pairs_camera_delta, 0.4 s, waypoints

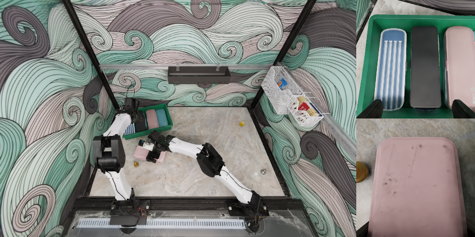R -182 231 946, -57 46 68, 20 -73 65, 89. L -293 -1 965, -18 7 98, 95 -23 19, 79. Camera 895, -1 -65 -76

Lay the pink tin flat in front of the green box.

R: position x=-12 y=-1 z=+10 rotation rx=+2.1 ry=-0.6 rz=+2.5 grip=-41 | L: position x=+0 y=+0 z=+0 rotation rx=-0.1 ry=+0.0 rz=+0.0 grip=-1
